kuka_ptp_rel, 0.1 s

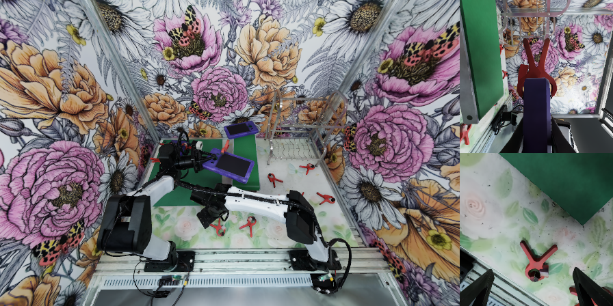R joints 69 124 105 -60 -1 30, 165 129 85, 6 17 -98, 63 -77 -10, 92. L joints -2 90 49 43 77 -91, 349 125 276, 19 -98 0, 0 0 100, 22. Camera -65 58 796, 65 -1 -76, -1 -100 0

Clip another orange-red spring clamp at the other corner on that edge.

R: PTP_REL {A1 0.02, A2 2.87, A3 3.67, A4 -2.68, A5 -0.01, A6 1.09}
R: GRIP(92.5)
L: GRIP(0.0)
